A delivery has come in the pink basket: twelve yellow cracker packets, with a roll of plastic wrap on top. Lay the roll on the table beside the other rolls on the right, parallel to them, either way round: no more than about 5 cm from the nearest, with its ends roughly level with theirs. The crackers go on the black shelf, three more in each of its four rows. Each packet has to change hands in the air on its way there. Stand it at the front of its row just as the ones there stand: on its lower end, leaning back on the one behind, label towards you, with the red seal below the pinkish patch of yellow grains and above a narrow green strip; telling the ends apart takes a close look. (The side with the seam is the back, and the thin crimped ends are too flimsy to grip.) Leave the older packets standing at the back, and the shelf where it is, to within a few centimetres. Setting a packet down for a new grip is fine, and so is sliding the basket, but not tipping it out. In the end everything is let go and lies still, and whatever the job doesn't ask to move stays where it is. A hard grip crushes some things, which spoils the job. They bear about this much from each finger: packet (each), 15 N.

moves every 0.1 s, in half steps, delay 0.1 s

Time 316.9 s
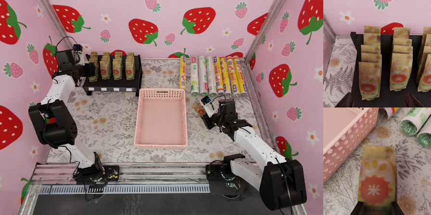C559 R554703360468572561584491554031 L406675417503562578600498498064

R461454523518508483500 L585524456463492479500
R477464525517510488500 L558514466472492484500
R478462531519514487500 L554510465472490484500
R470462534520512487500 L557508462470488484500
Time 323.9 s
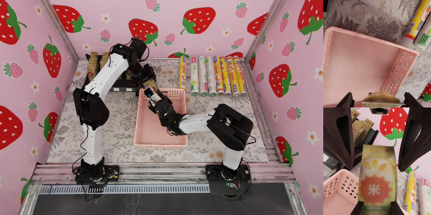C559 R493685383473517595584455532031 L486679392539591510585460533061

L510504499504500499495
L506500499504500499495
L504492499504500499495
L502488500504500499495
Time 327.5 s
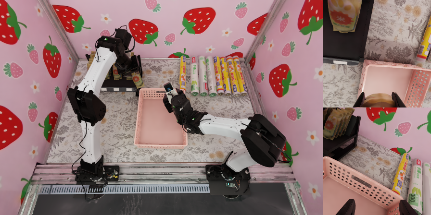C559 R514680380478531592590471531055 L465674405524594525594471517032

R576482508464506515500 L412528534511518537500
R571482505468506514500 L417528531511518535500
R571482503468506514500 L414526534513518535500
R566488497468504514500 L416516535514518532500
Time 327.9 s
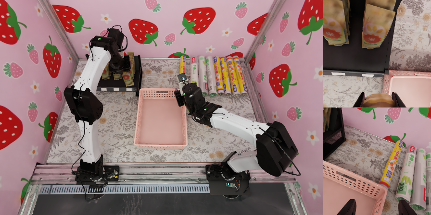C559 R527677384481543588594482529054 L452677410512595529598484509032

R562490498467504512500 L420506537516518530500
R541490492477502509500 L445502527513514522500
R529498488481500509500 L459514526508510517500
R526504486485500508500 L469522522506508513500
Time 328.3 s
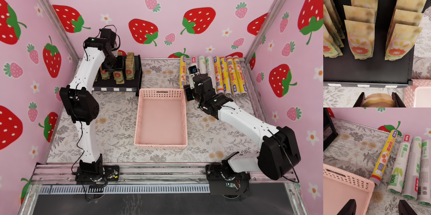C559 R536676385482554582596491527054 L441677415504593536600496502032

R527500490487500508500 L469526524504508512500
R530492496491502509500 L469528522502506512500
R524486497495502509500 L473524522501504510500
R515482494497500506500 L480526517499504508500
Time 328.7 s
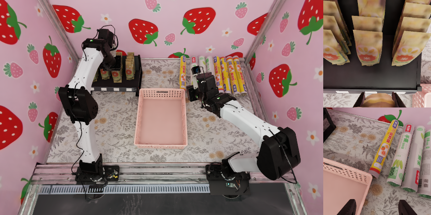C559 R539678385482559579596495526054 L438678417502592539600498499032

R511486494 L486532514497502506500
R509490495 L486536516497502506500
R512494496501502504500 L484540516497502504500
R512498496 L482546519495502505500
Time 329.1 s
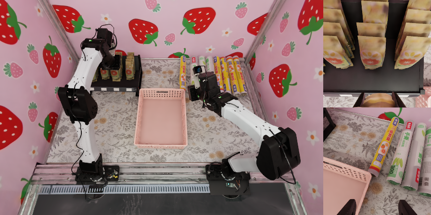C559 R540679385481560577596497526054 L437677419501591541600500498032

R512500496 L484548514493500505500
R511500494 L489546511493500505500
R509500495 L493546511491502505500
R509500495 L493548509491502505500
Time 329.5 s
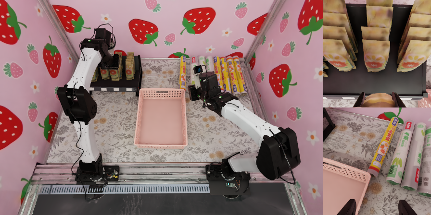C559 R540679385481560577596497526054 L436677420501591542600500498032

R509498495 L493548509491502505500
R509498495 L493546507490500503500
R507496495 L495542507492500503500
R503492496 L494528503494500503500
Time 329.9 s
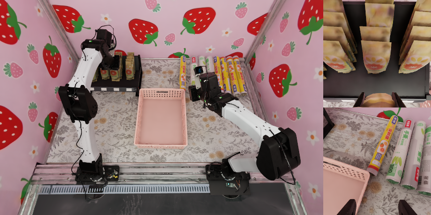C559 R541679385481561577597497526054 L435681421500592540600501498032

R502494498 L496512501
hold
hold
hold
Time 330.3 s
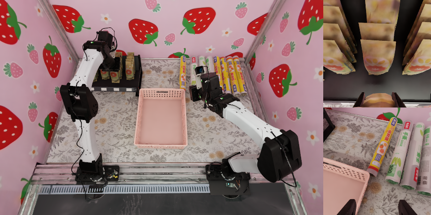C559 R541678385481560578597498526054 L435683421499592539600502497032

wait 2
L501502504
L499504510
L500506514
L501504520
L500498518
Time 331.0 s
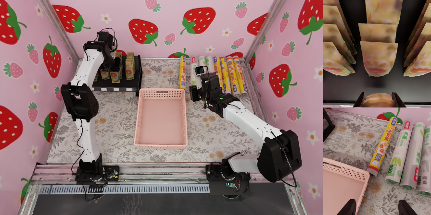C559 R542679385481560578597498526054 L435685422499593538600502498032

L502494516502502498500
L500496512
L502500514
L504504512
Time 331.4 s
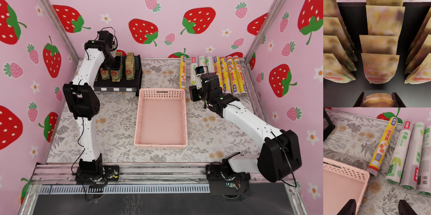C559 R542679385481560578597498526054 L434686425499592539600502498032

L505504509
L504506503
L504508501
L504512499
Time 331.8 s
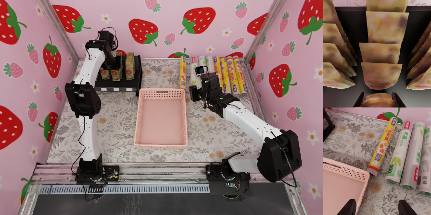C559 R542679385481560578597498526054 L434687427499592539600503498032

L504514499
L506510499
L506500501
L506494501
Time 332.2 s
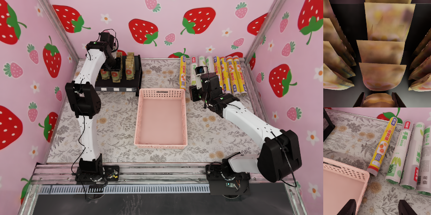C559 R542679385481560578597498526054 L434690427498593538600503498032

L506494499
L506496499
L504496499
L504494499500502498520
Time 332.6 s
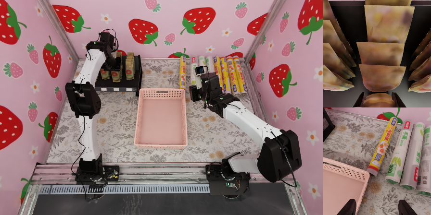C559 R542679385481560578597498526054 L434690427499592538600502498032

L504494499500502498520
L502494500500502498512
L500496500
L500494500
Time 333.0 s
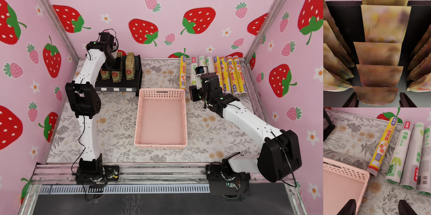C559 R542679385481560578597498526054 L435690427500592538600501497051

L500496498
hold
hold
hold
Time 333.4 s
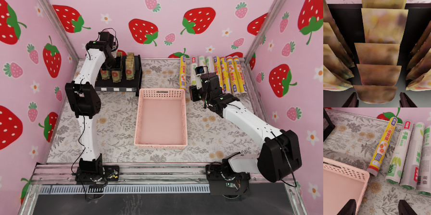C559 R542679385481560578597498526054 L435689427500592538600501496052

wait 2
L499484494
L498464486
L499440478
L500428472
L497420448510500501500
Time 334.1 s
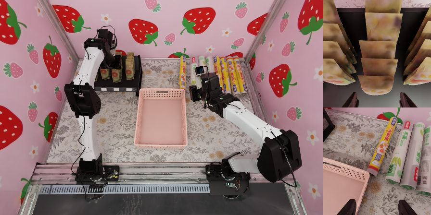C559 R542679385481560578597498526054 L434683426500592539600501496052

L496420428518500500500
L494432410534500499518
L494418426558500498518
L494426442572500498510
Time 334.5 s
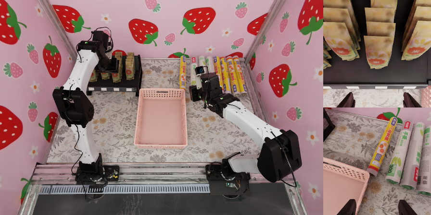C559 R542679385481560578597498526054 L433677411501591541600501496065

L495436460578500498500
L494456469578500498500
L494466467579500500500
L494470469577500500500
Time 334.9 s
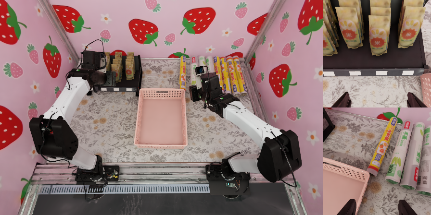C559 R542679385481560578597498526054 L432675396503577564600500496070

L495464476570500499500
L494458489564498499500
L497454504550498499500
L496462503542498500500
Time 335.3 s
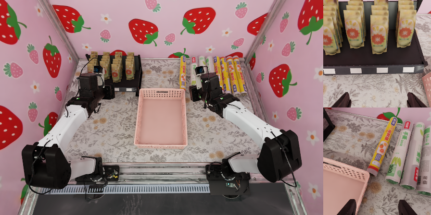C559 R542679385481560578597498526054 L431678388504559581600500495070

L496468499538498499500
L496478488534498499500
L496478488530498500500
L495474493528498500500
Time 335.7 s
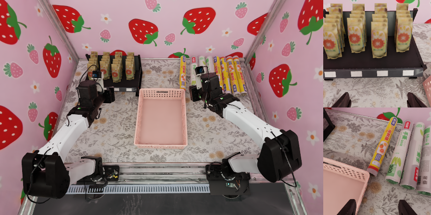C559 R542679385481560578597498526054 L431678386504549587600501495070

L495474495526498501500
L495478491524498501500
L495482491524498501500
L495482493522498499500
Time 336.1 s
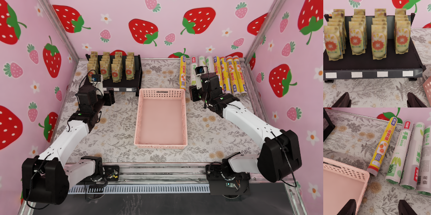C559 R542679385481560578597498526054 L431678384504543590600501495070

L496480497518498500500
L496476501516498500500
L498474502514498500500
L498478500512498500500
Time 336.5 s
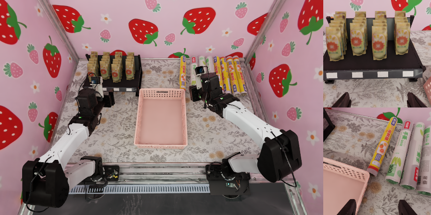C559 R542679385481560578597498526054 L430678384504540591600501495070

L496480501512498500500
L498480500512498500500
L498484500510498501500
L498490500506498499500
